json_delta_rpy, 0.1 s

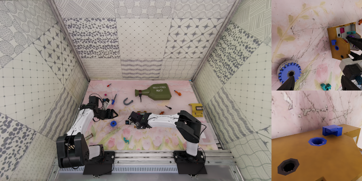R 247 23 40, 49 5 -87, 87 3 50, 53. L 248 228 126, 25 -59 -77, -17 -81 57, 68. Camera -128 62 882, 63 0 -77, 0 -100 0

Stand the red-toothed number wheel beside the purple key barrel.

{"right": {"position": {"x": 0.1, "y": 0.5, "z": -0.3}, "grip": 0.13}, "left": {"grip": 0.75}}
